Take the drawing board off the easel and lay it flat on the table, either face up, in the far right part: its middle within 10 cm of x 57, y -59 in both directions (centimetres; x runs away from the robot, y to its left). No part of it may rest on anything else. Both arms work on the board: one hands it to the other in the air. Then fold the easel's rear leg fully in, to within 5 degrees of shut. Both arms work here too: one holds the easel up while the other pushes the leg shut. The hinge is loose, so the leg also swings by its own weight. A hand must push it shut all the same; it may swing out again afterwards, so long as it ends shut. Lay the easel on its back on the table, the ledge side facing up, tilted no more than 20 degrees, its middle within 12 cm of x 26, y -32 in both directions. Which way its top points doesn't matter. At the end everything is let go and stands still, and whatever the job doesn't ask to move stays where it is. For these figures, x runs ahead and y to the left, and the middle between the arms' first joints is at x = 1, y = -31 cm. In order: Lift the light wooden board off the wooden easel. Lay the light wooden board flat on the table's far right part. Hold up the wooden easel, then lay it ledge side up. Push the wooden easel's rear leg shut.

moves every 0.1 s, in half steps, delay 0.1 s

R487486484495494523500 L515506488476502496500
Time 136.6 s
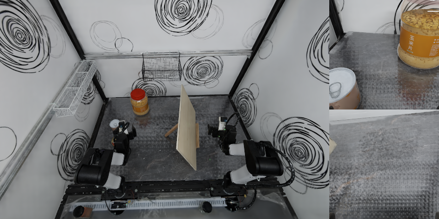C550 R588705382491541591599511504091 L432694375482521596598502518091

R474472466489488546500 L531510478455502492500
R471428457495486562500 L553448485458506487500
R475396455503486569500 L565402495465506484500
R475384455505486573493 L571396490461506484495
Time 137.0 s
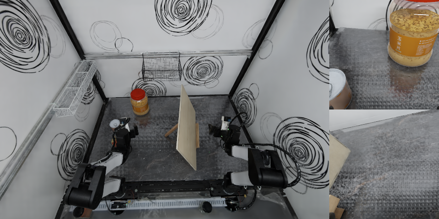C550 R586697379482538591596529507091 L439685375488529595599499513091

R474384456504484574493 L574404482458506484495
R474378459503484576493 L582420470453508484492
R476368460505484575500 L586424463454508482495
R479362460508484575500 L599430460457508481492
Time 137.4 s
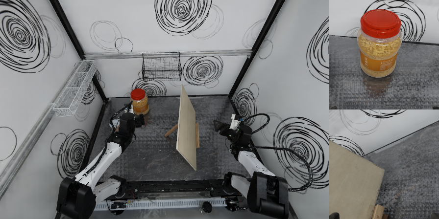C550 R585676372467522592578562513082 L458658376502541591599488503082

R481360456509482573500 L605436457457508481495
R481360456509482573495 L616450452458508480492
R484356456509482573495 L618454448461508479495
R483354453511484570495 L624468443461510479492
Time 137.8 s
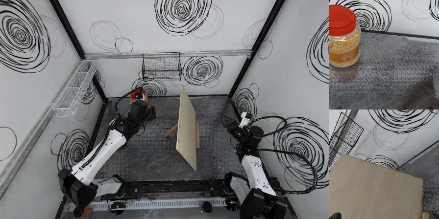C550 R584660367460506592554582518079 L478646372517552584597477495074

R488350453515486568500 L628476440464510479495
R488354453517486561500 L629488439465510480493
R489360455518488557500 L630498437469512482500
R489380459516488544495 L607506446474510485495
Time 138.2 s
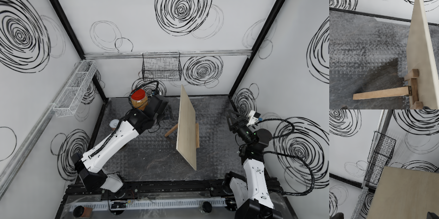C550 R583639361458485589520595525075 L505640362533562571593464489064

R489396462517490533495 L587508455479508488500
R494424472514494519500 L545504472487502494500
R496448481511498509500 L518498488493500496500
R497462486509500504500 L498494496
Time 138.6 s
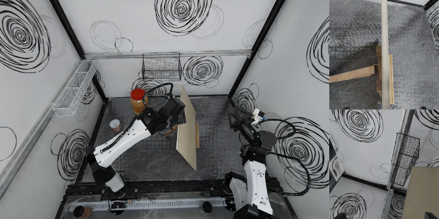C550 R582631357457477587507596529071 L517641356539566564590459487062

R498468489509500501500 L496492499
R499468490508500498500 L494492501
R499470490509502497500 L494492501
R498472492509502497500 L494492501
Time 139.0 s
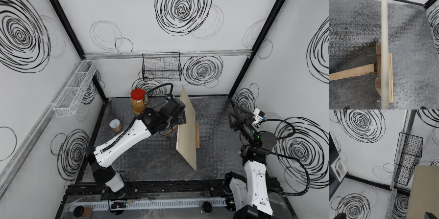C550 R582629357457475587504596529071 L517642356539566564590459487062

R497484493507502497500 L496492502
R501492498 L496496502
L498498503
hold
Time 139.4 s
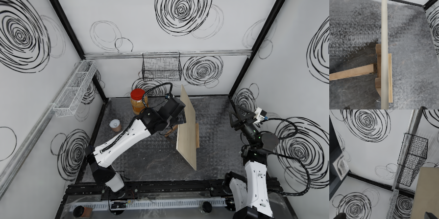C550 R582626356457473586506594532071 L517641356539566564590459488062

hold
hold
hold
hold
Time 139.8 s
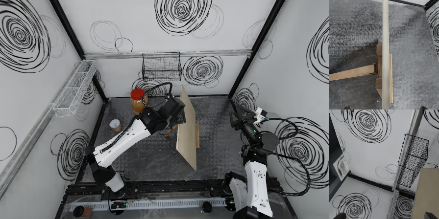C550 R582626356457473586506594533071 L516641356539566564590459488062

L516510515502500497493
L530522531503500495493
L537538541502500497489
L541554546500500500492
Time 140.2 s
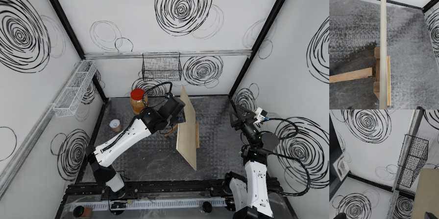C550 R582626356457473586506594533071 L518641359540564565589456488052

L532560538498502503491
L524556533498502503495
L516538520499502502460
L511524512502502501460
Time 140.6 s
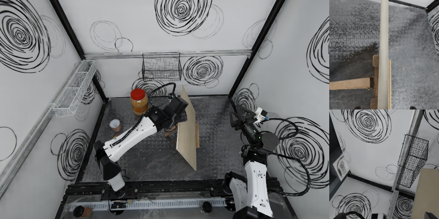C550 R582626356457473586506594533071 L522648364539566564590457490022

L511518505501504503478
L508518503501502503494
L508518503501502503493
L508518503501502503493
L514500500500506500493
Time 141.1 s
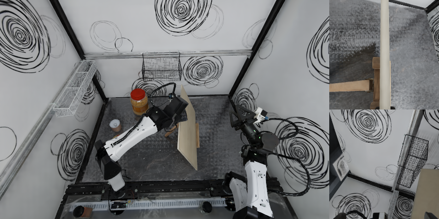C550 R582626356457473586506594533071 L522648364539566564589456490008

L520480494497510498493
L531450501499516483493
L537424505499520468493
L538404508501524451493
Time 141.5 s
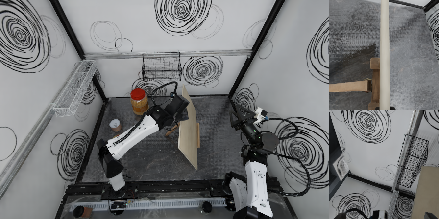C550 R582626356457473586506594533071 L524647366541566563589456488008

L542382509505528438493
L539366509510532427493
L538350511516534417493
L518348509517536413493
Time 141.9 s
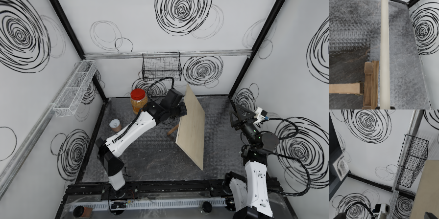C550 R582626356457473586506594533071 L527641371561557555575437482000

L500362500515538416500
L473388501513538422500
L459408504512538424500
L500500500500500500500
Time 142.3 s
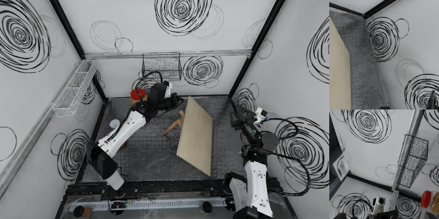C550 R582626356457473586506594533071 L523632376581532549549417473000

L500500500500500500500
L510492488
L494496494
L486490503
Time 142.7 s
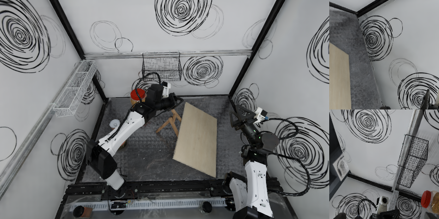C550 R582626356457473586506594533071 L523633377583530547546415474000

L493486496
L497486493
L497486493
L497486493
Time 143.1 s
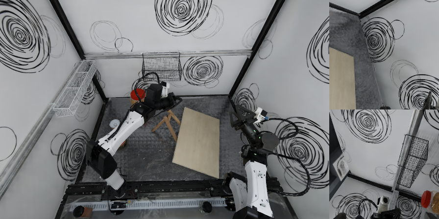C550 R582626356457473586506594533071 L522634378582530548546415474000

R497510498494494501500 L480488458497506493514
R494518494489490502500 L464490424492512487509
R496524492485488505500 L443494393488516482512
R496528492484488506500 L437488382488518478500
R496530492482488505500 L440504384488518478511
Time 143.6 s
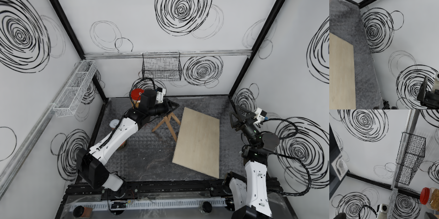C550 R582627355456475586505595530071 L515636367585530543543413477013

R494532491482488505500 L446526390488518478508
R496534492482488505500 L461556407487516480513
R496536492482488505500 L469574420489516481509
R496538492482488505500 L486586438493514481512
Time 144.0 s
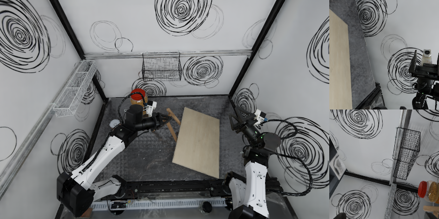C550 R582630354453480586503597524071 L505644349590524536533408480028

R496538492481488507500 L496592452496512481508
R497540493481488507500 L504590464500512481508
R497542493480488508500 L510586473504512479500
R497544493480488508500 L514580476508512477506
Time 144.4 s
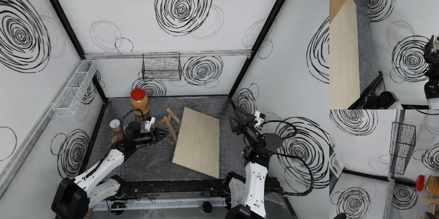C550 R582632352450484585501598519071 L502667340593521530527405485041

R497546493478488507500 L515582477510512478500
R497548493478488507500 L515592474505512482505
R500548493480488508500 L513598473500512486500
R499542494483490508500 L511596472494510491500
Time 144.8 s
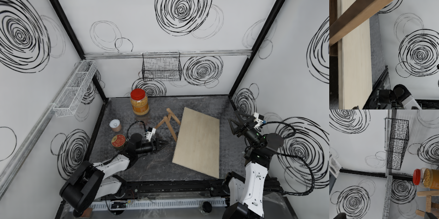C550 R582635352447489584499599513071 L502687336594520526524403489047

R501540496484492506500 L509588475489508495500
R501534498486494507500 L510536485498506492500
R501530498489496505500 L511496495505504489500
R500524500492496504500 L510472499509504489500
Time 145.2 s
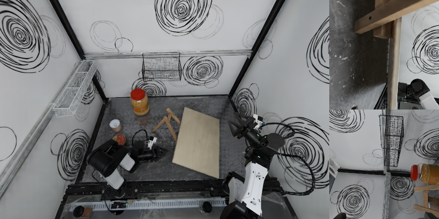C550 R583637351446492584497600508071 L502704333594524522525403499048

R500522500493496503500 L509480497505504492500
R500522500493496503500 L507490493501504496500
R502522501493498503500 L507494493
R501520503495498504500 L504500493
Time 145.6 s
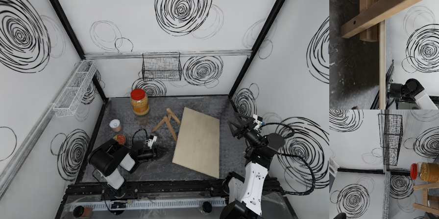C550 R582638350445492583497600507071 L503701333596519522521402494048

R501516503 L502502497
R502508501 L501504498
L500504500
R498494499 L500504500
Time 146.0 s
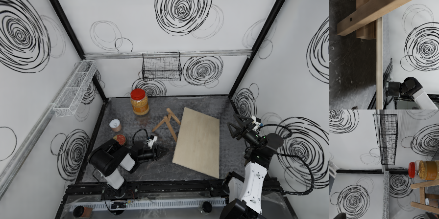C550 R583641351445494583495600504071 L503701332596519522520402494048

R498494499 L500504500
R498496499 L500504500
L500504500
L500504500
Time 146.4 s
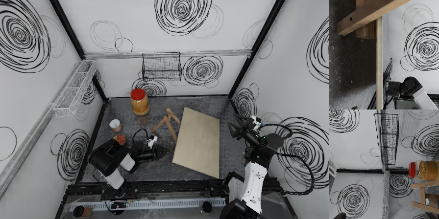C550 R583640351444493583495600505071 L503701332596519521521402495048

hold
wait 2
L518508495499496504500
L535514490500492507500
L550518485500494507500
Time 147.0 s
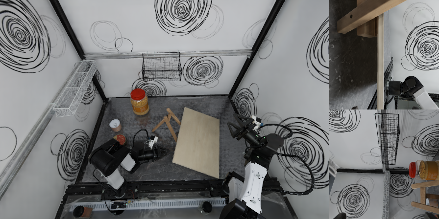C550 R583640351444493583496600506071 L505702331596520520521402495048

L555518496500492507500
L554510516502490504495
L553502528506490499495
L550502530504490498494
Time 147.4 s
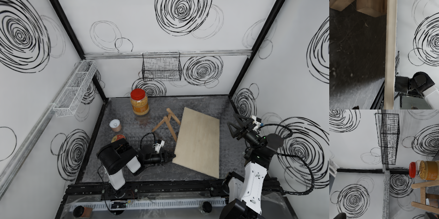C550 R583640351444493583496600506071 L514706326595525516526404496045

L547502524504494498500
L533492519505494496460
L517488518506494494460
L503488517505494496483
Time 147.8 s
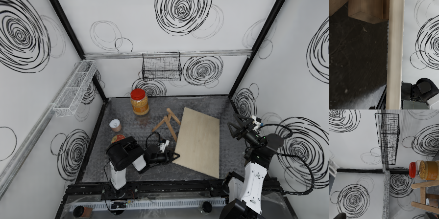C550 R583640351444493583496600506071 L522706328596523517524403493008

L497506512499492502494
L497506512499494502493
L497506512499492502493
L495500508496494507493
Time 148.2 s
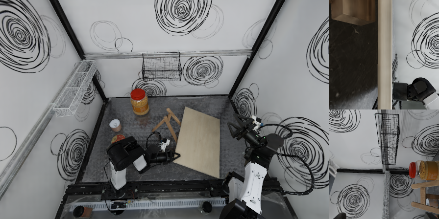C550 R583640351445493583496600506071 L522706328596523517524403494008

L491492506492496509493
L489480505491498511493
L488470504489500509493
L483460503488502507493
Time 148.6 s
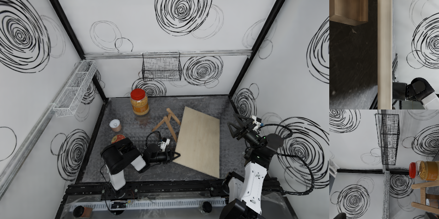C550 R583640351445493583496600506071 L521703328595525517526404494008

L480450501489504505493
L472434498492504502493
L469420496494506498493
L464404496497508493493
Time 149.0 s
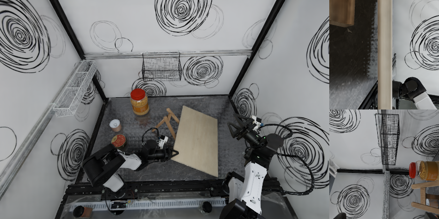C550 R583640351445493583496600506071 L518697328594529516529404499008

L465390499501510491493
L465376499505510484493
L468362498510510481493
L467348495516512475493
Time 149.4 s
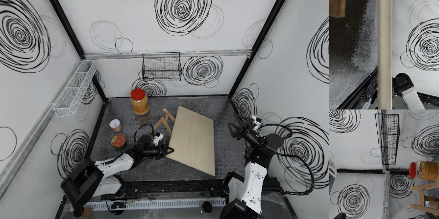C550 R583640351445493583496600506071 L509687329594532515531405509008

L468332494521514471493
L467322492528514465493
L464316489530514462493
L461318484533514462493
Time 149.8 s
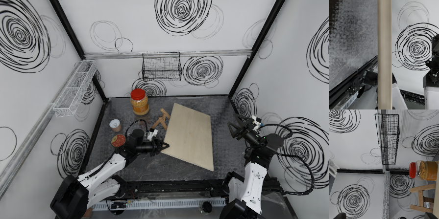C550 R583640351445493583495600505071 L503675330595528516526404513008

L456318480533514462493
L457330481538512465493
L460342481540510469493
L477372477540510476493
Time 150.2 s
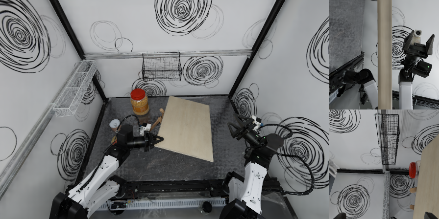C550 R583640351445493583495600505071 L496659332596517520514402514008

L490396472539514480493
L500414471539514485493
L502418472539514488493
L499418476540512486493
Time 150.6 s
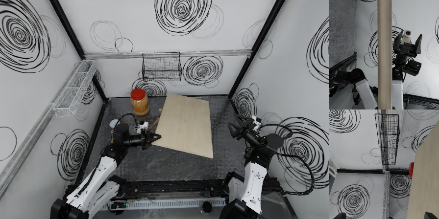C550 R583640351445493583495600505071 L494655332597514521511402515008

L499416476542512487493
L500420478542512487493
L501432484538510489493
L500456493530506491493
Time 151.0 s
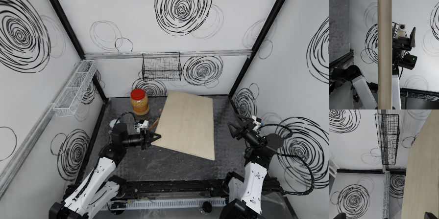C550 R583640351445493583495600505071 L494649330598509517508401507008

L499478502518500495493
L500494507508496498493
L499500509
L499504509
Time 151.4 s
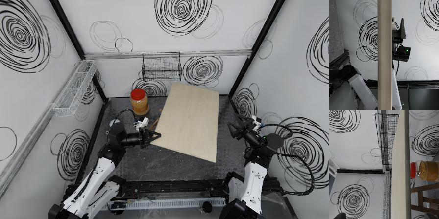C550 R583640351445493583495600505071 L494644328599504515505400496008

L499506509
L500506507
L499506504
L501506503
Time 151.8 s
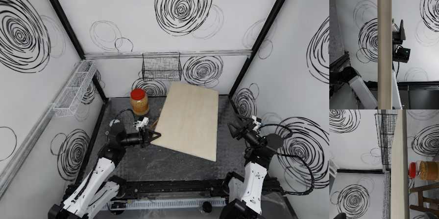C550 R583640351445493583495600505071 L494644329599504516505400495008

L500506500
L501506498
L501506498
L501506498
L501504498
L501506498
L501506498
L501504498
L501504498
hold
L500504500
R484504513505494496500
R468508527509486494500
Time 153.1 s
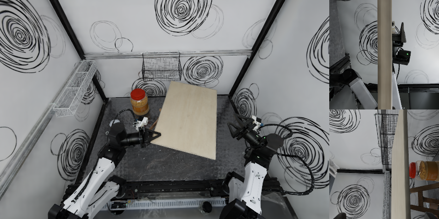C550 R582640351445493583496600506071 L494645330598504518505400496008

R452520540506478494500
R448528547505476496500
R443528546505476496500
R439526541504476498500
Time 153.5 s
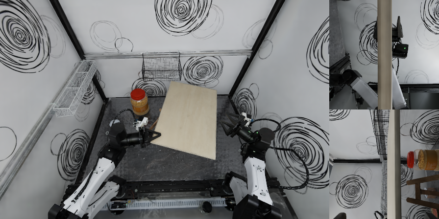C550 R575646357434494575494600502071 L494645330598504518505400496008

R434508531507478497500
R430492519511478495500
R433480511512480496491
R443474510512482496491
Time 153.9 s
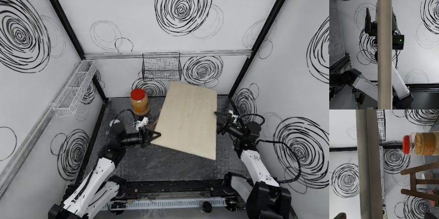C550 R563652361423497564494600497069 L494645330598504518505400496008

R466470509514490497460
R484470506514496497460
R495472504513500499460
R496476502508498498474 L500496500
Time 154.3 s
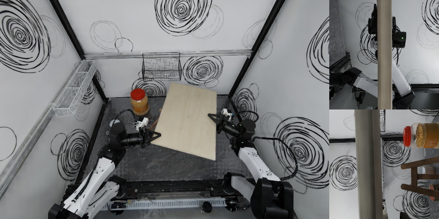C550 R558651362420496560495600499013 L494646330598506517506400498008

R496478502507498500487 L500492500
R496480502506498499493 L498490499507500497493
R496482502506498499493 L499490497
R494488501504498501493 L499492497
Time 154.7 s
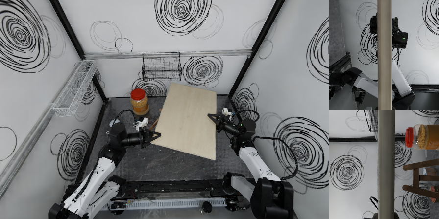C550 R558649363420495560495600501008 L494645330598505518505400497008

R496496499 L499496497
hold
hold
hold
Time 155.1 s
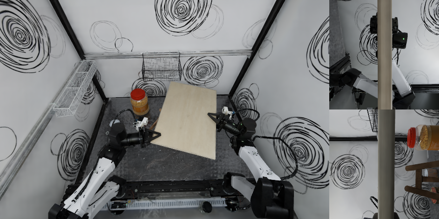C550 R558648363420494560495600503008 L494645330598504518505400496008

hold
hold
R499504497
R499504497
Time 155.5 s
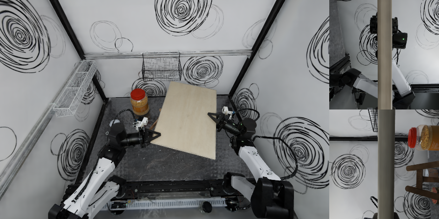C550 R558648363420494560495600503008 L494645330598504518505400496008

R498504499
R498504499
R498504499
R498504499
R498504499
R500504500 L501500498500502500540
R500504500 L500500500500502500540
L501508503494500501536
R506488502 L501526510480496506511
R506484502508504498493 L502530511477496506506
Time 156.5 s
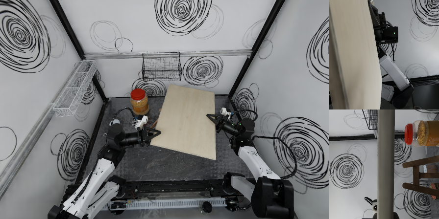C550 R557650363419496558494600499008 L494641328599499515502401485053

R506484502508504498493 L501532513477496506500
R506484502506502499493 L500528512477496506500
R504484501506502499493 L500524507480496506500
R511502472497502501493 L461524512489498505500
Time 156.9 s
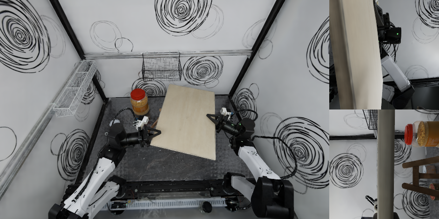C550 R557650363419496558495600500008 L494643329599502515503401491056

R519518443490502501493 L420524519499500504500
R558534438491518503493 L411536540506494506490
R586552449489530505493 L435550541506496509490
R615568504482544510493 L467564538506498509483
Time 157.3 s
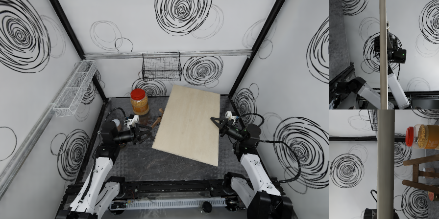C550 R563650355423495564496600504008 L482647337596505526507400494050

R627572548478552515493 L480572542508496510488
R622566580481556514493 L483578544509492511484
R621566599484562513493 L485580545511488512489
R612558610490568508493 L486580551514486512486
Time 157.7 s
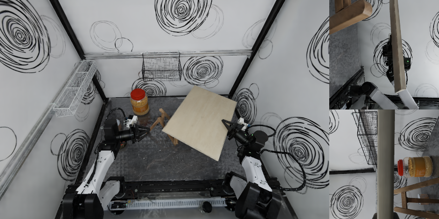C550 R582661362443499582491599495008 L479658344595510528512401497028

R605546613497572501493 L486582553514484512491
R588536613501574491493 L486582553514484512488
R572522609505572484493 L486578553514482512492
R556508604508572477493 L487578544508486510487
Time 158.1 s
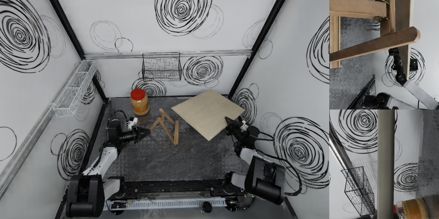C550 R595677379473511596484598485008 L477672351593516534517401499011

R548502598509572475493 L489580538503488509491
R535506592508572474493 L492554523504492508500
R526510584508572474493 L495526511507496504500
R504516584508566477493 L496504502511498502500
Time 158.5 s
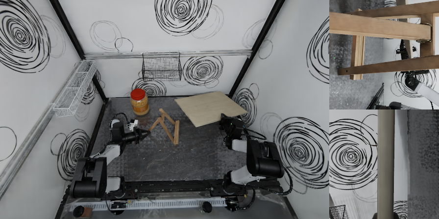C550 R597687394503521598492598480008 L476684357590521539521402504000

R487520585510558478493 L498500499511500502500
R484538578511544483493 L498504496506500502500
R488556569513534487493 L498506496
R506550542514526493493 L498506496
